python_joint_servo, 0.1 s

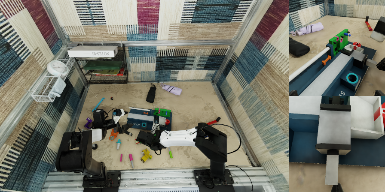R joints 67 111 66 -33 39 71, 243 -1 34, 63 -10 -77, -14 -99 2, 0. L joints 3 87 26 29 67 31, 309 168 125, 39 -89 -22, -92 -40 -2, 89. Camera -109 69 863, 63 0 -78, -2 -100 -1
right.servo_j([1.169, 1.942, 1.159, -0.582, 0.683, 1.235])
right.gripper.move(0.000)
left.servo_j([0.051, 1.514, 0.460, 0.508, 1.162, 0.540])
left.gripper.move(0.089)

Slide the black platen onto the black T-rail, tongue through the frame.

right.servo_j([1.143, 1.963, 1.180, -0.565, 0.680, 1.219])
